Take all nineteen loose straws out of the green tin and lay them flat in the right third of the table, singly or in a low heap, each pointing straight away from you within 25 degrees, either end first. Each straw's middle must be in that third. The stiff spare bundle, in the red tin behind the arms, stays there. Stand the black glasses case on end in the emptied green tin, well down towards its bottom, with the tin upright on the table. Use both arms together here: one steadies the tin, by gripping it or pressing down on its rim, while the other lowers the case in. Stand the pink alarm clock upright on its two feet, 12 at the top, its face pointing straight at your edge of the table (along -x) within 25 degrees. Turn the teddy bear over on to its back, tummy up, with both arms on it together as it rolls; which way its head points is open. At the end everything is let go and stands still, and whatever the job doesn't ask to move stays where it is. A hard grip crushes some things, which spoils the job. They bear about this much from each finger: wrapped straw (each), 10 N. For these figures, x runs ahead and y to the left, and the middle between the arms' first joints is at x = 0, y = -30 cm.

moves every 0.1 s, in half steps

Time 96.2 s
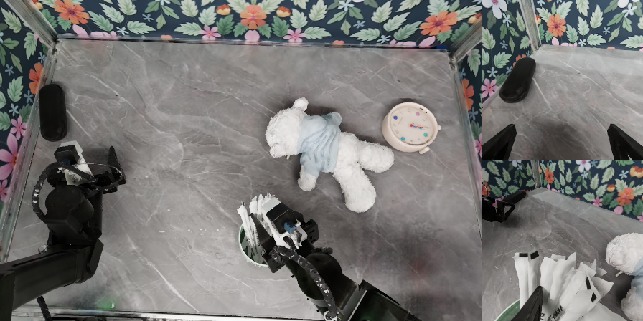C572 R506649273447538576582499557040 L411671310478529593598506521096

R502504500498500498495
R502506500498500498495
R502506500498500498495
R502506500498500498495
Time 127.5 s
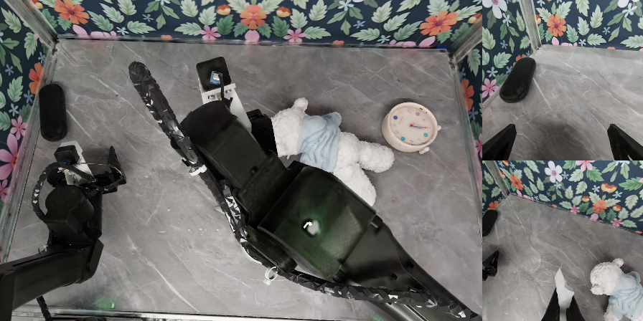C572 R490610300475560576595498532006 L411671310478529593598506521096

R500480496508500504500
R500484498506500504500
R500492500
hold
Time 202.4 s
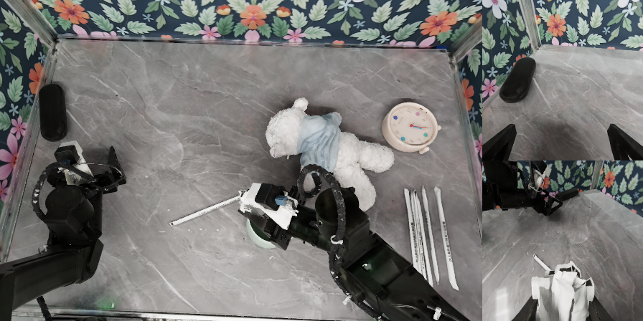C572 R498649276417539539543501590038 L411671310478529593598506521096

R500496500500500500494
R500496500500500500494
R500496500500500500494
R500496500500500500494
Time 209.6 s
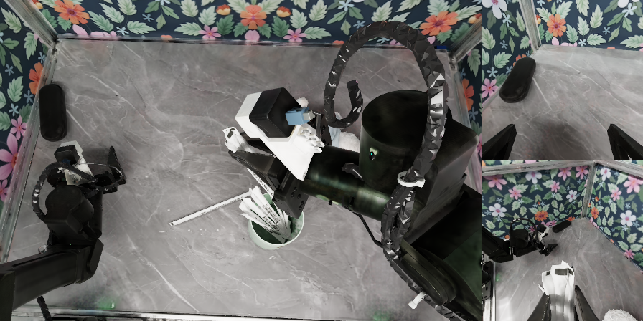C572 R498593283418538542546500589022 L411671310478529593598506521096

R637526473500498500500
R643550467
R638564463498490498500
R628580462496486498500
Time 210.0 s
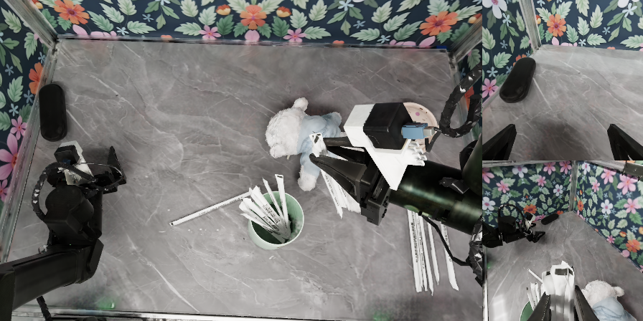C572 R524598283421538548552499585022 L411671310478529593598506521096

R622588462496484500500
R614600460488492497500
R610602459482500495500
R606606457469514489500
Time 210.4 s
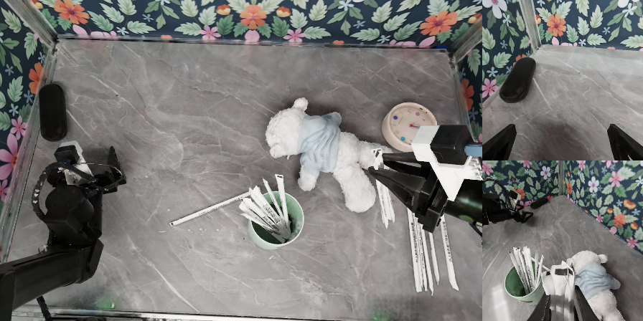C572 R547611282426544551558502581022 L411671310478529593598506521096

R606612459459526486500
R606620463451534482500
R613630468445542481500
R619636470443546479500
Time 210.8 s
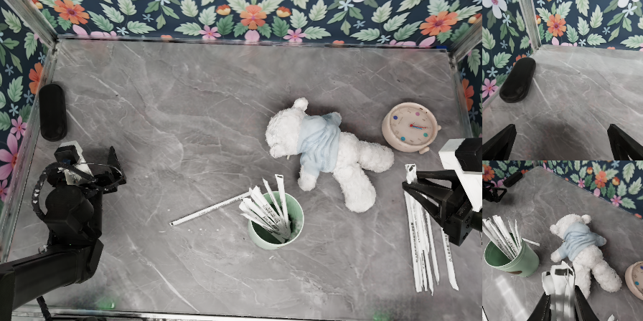C572 R565626280443560556574510566022 L411671310478529593598506521096

R623638472441548479500
R625634470443548479500
R625632470443548477500
R625632470443548477500
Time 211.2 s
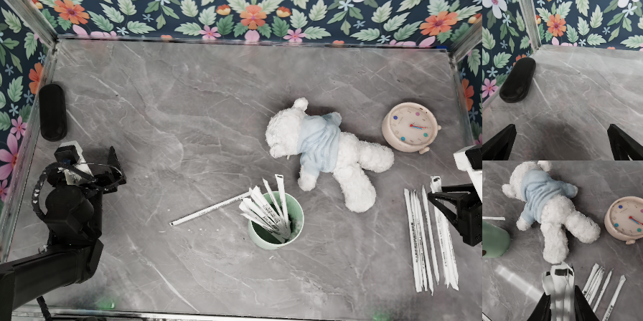C572 R585643278465580549590513542022 L411671310478529593598506521096

R627630474445550477500
R621634478445554475500
R615636480443558473500
R588638490449552475500
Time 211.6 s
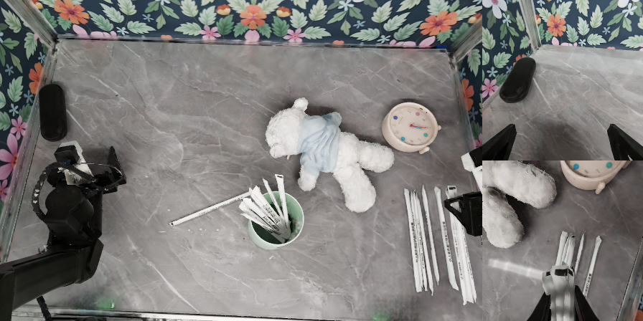C572 R604662277487594533599509514022 L411671310478529593598506521096

R566638499455548476500
R534622502469532484500
R518604507482522491500
R510578504492514494500
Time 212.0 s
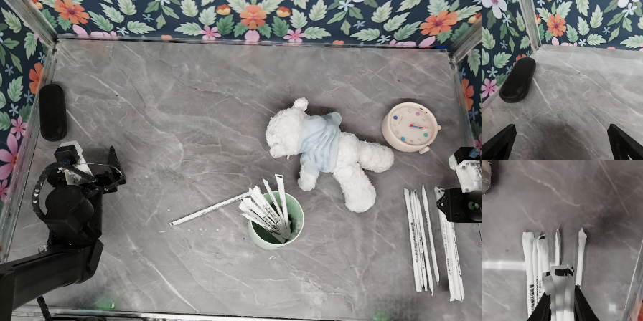C572 R610679280499598520600501499022 L411671310478529593598506521096

R504562502494508498500
R498548496494504500500
R494542492494502502500
R489536485492500504500
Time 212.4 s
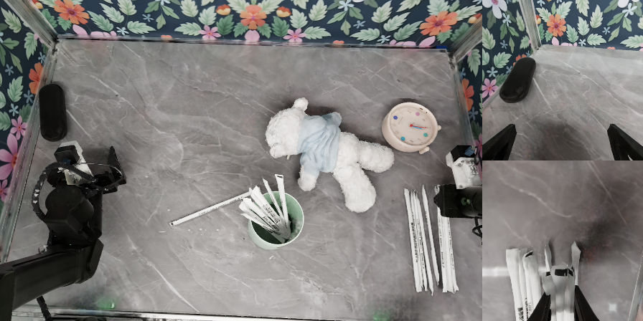C572 R612684283503598522600498496022 L411671310478529593598506521096

R485532479490500504500
R485528477488500507514
R483526475488500507513
R485526473488500507508
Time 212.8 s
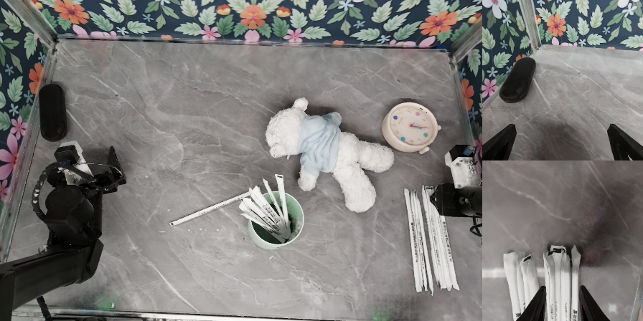C572 R612685284503597522600498496034 L411671310478529593598506521096

R485524473488500507500
R487520475490500506500
R489514481492500504500
R493506488
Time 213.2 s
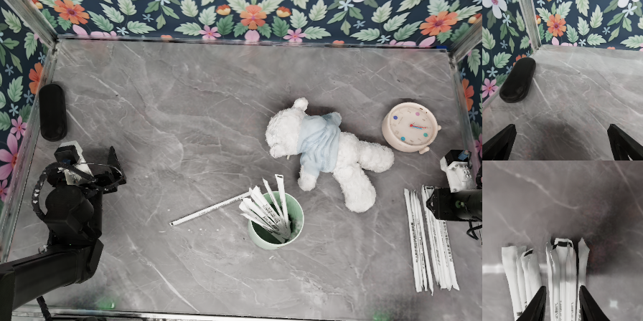C572 R611688281501598519600500496034 L411671310478529593598506521096

R496502492
R498500496
hold
hold
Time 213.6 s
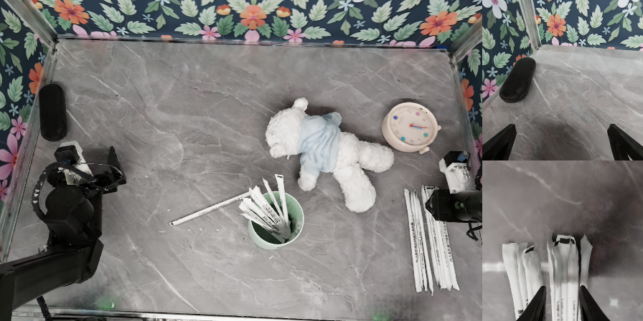C572 R610688280500598517600501496034 L411671310478529593598506521096

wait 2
R500480500
R500458502
R496416502512492503500
R496372508526486505500
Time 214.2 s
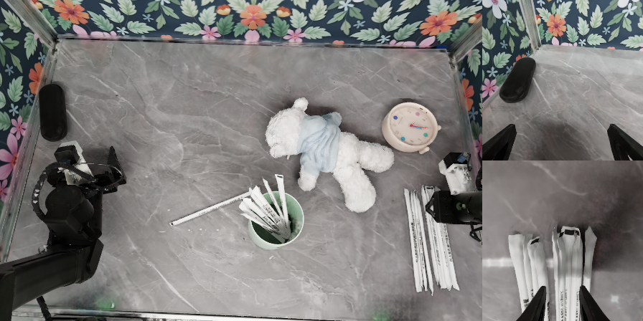C572 R609684279498599516600503497034 L411671310478529593598506521096

R470344499547472510507
R443336487559462517507
R404356469561454521520
R376380458559450525516
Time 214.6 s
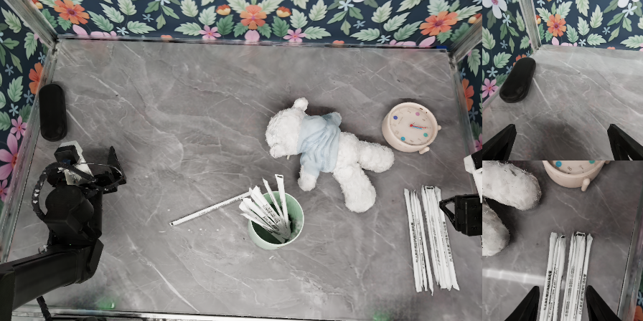C572 R602661276490591541599505513052 L411671310478529593598506521096

R355406451555450527523
R349412451555452525514
R344420454555454525521
R338422456555456523514
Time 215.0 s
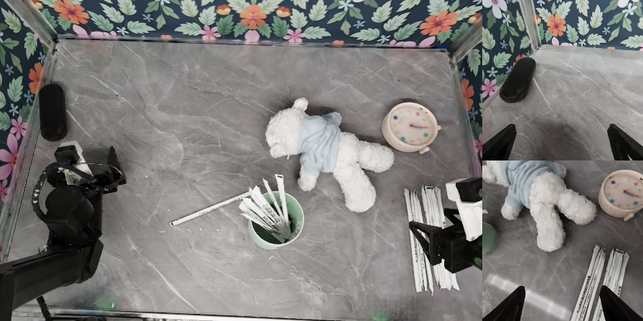C572 R581650267471576559593508535079 L411671310478529593598506521096

R334430460553456525519
R336436460551460525512
R348442471551466525508
R361446481549470526500
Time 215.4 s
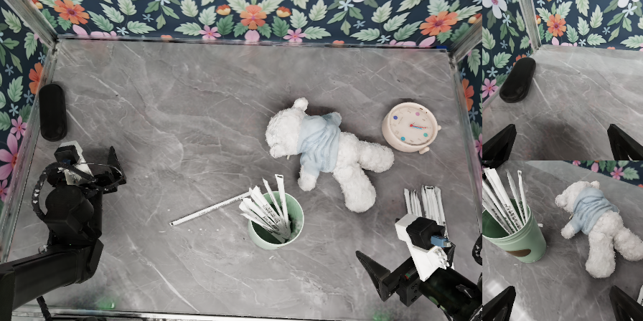C572 R553644258448557564580505560094 L411671310478529593598506521096

R382450498543482524500
R401454513539492520500
R413454528531508516500
R420452540527518515500
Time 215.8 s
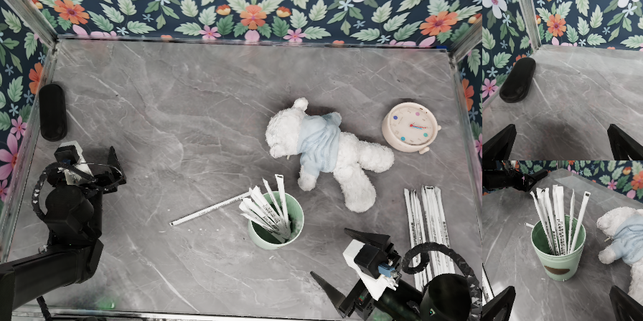C572 R533644253434548558566502575094 L411671310478529593598506521096

R419458560523526513500
R420472576519530513500
R442474579519530515500
R461462570521524519500
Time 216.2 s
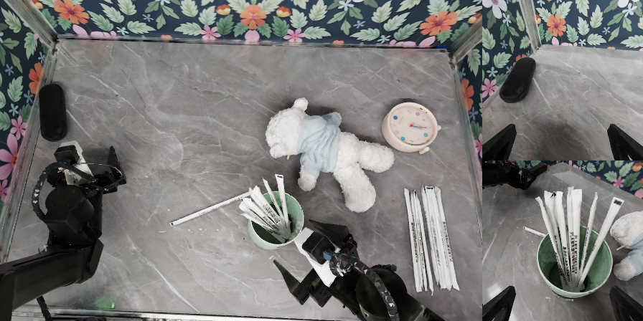C572 R520650259439551560570500572094 L411671310478529593598506521096

R483444553523518523500
R488436535523512523500
R491444522519508519500
R495454516515506515500
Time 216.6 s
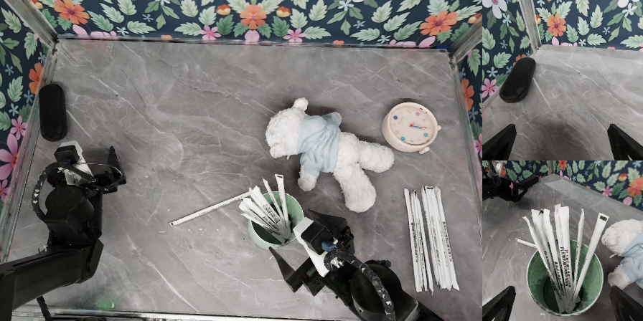C572 R519647263440546566574499568094 L411671310478529593598506521096

R495460512513504511500
R495464512513502511500
R495466510510502509500
R496472506508502508500
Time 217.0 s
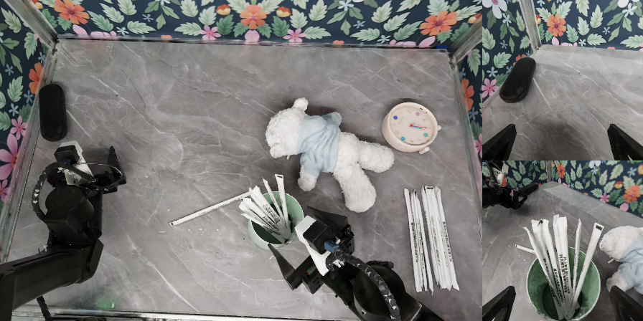C572 R518644264439541568574499567094 L411671310478529593598506521096

R498482504504500506500
R500486502
R500492500
R500494500
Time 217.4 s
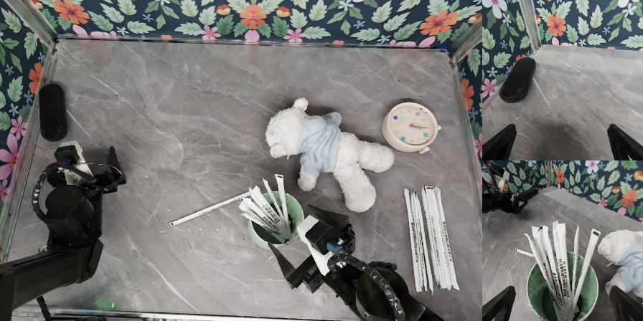C572 R518643265439539569575499567094 L411671310478529593598506521096

hold
hold
hold
R492504508
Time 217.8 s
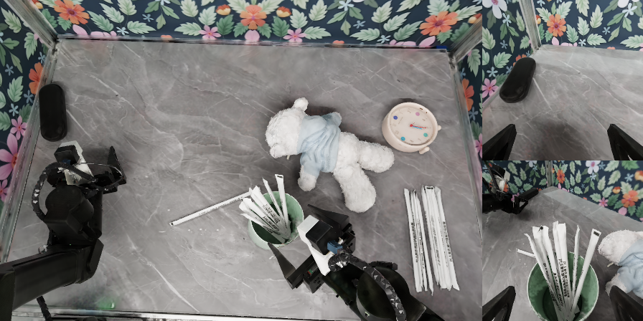C572 R518643265439539569574500567094 L411671310478529593598506521096

R487510515
R474520531
R464526544
R462520546
